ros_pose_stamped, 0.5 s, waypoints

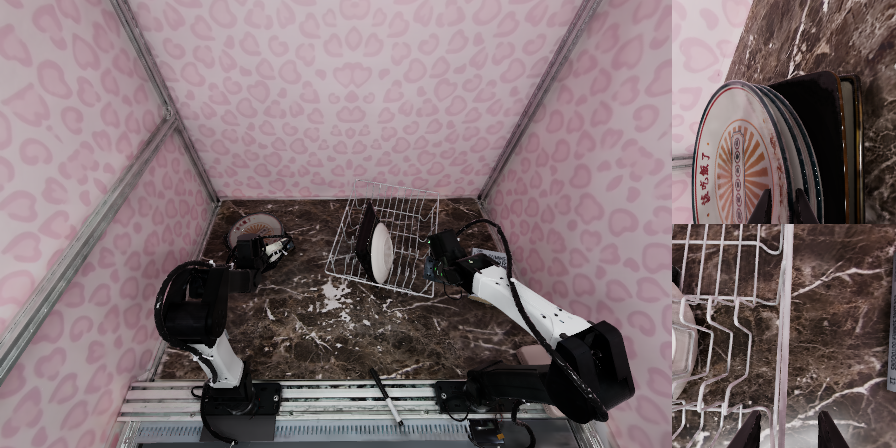R 313 -248 132, 51 -14 -85, -24 -97 1, 36. L 442 293 68, 81 -6 -58, -54 -44 -71, 15. Camera -115 55 876, 64 0 -77, -1 -100 -1
right_pose: {position: {x: 0.3132, y: -0.2481, z: 0.1320}, orientation: {x: 0.954, y: -0.117, z: 0.275, w: 0.038}}
right_gripper: {position: 0.0362}
left_pose: {position: {x: 0.4424, y: 0.2930, z: 0.0683}, orientation: {x: -0.747, y: 0.481, z: -0.403, w: 0.218}}
left_gripper: {position: 0.0153}

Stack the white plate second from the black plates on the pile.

right_pose: {position: {x: 0.2976, y: -0.2429, z: 0.2062}, orientation: {x: 0.950, y: -0.121, z: 0.284, w: 0.036}}
left_pose: {position: {x: 0.4338, y: 0.2840, z: 0.0725}, orientation: {x: -0.809, y: 0.456, z: -0.365, w: 0.060}}
left_gripper: {position: 0.0166}
